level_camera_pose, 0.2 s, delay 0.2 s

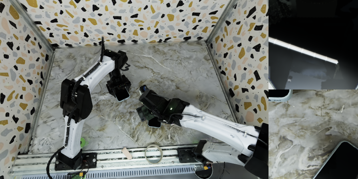R 60 665 233, -25 88 39, 87 3 49, 92. L -81 704 337, 15 95 -29, 90 -1 43, 74. Camera 775, -1 89 45, 100 1 0
R515666308475588539587503549092 L480676334515595471590499543074

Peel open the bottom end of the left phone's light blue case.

R501661314458572555580501560093 L482675333524593471576501565034
